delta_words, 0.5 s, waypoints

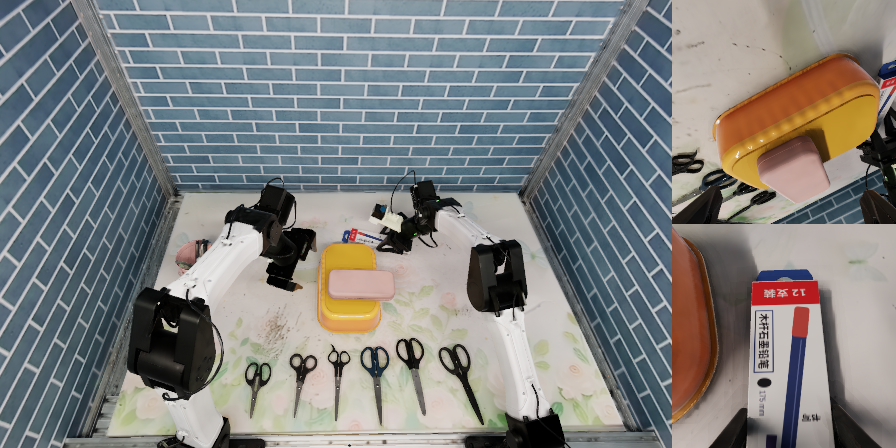R 151 873 663, -64 75 16, 25 1 97, 46. L -59 736 481, 41 89 20, 33 -35 88, 87. Camera 887, 1 77 64, 100 -2 0

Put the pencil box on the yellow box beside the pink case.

R up 33 near 1 tipaway 0 close 6 L left 23 up 8 away 1 tipaway 0 open 1
